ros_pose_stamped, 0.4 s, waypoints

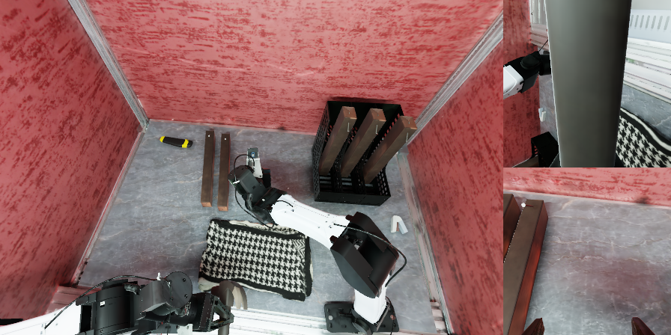R 425 4 144, 85 2 -53, 4 -100 2, 56. L 2 70 211, -16 -76 -63, -2 64 -77, 28. Camera 6 5 853, 52 0 -85, -1 -100 -1
right_pose: {position: {x: 0.4246, y: 0.0041, z: 0.1441}, orientation: {x: -0.875, y: -0.023, z: -0.483, w: 0.001}}
right_gripper: {position: 0.0555}
left_pose: {position: {x: 0.0022, y: 0.0699, z: 0.2107}, orientation: {x: -0.026, y: -0.903, z: 0.423, w: 0.074}}
left_gripper: {position: 0.0278}

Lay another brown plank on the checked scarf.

right_pose: {position: {x: 0.4299, y: 0.1180, z: 0.0916}, orientation: {x: -0.930, y: -0.011, z: -0.366, w: -0.003}}
right_gripper: {position: 0.0564}
left_pose: {position: {x: 0.0020, y: 0.0699, z: 0.2107}, orientation: {x: -0.026, y: -0.903, z: 0.423, w: 0.074}}
left_gripper: {position: 0.0000}
